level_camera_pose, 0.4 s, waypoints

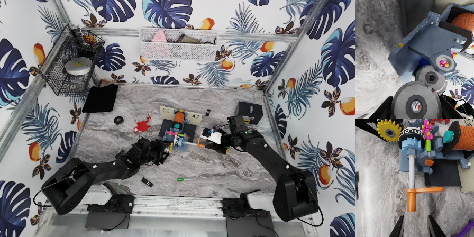R 164 801 401, -63 74 24, 24 -11 97, 30. L -30 837 393, 71 46 53, 12 -82 55, 56. Camera 936, 2 83 56, 100 -2 0
R541700350437574524524489597030 L493709348571546553512418555056

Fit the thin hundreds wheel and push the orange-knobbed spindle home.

R538703351437574522524492597030 L492709349572545553512416554042
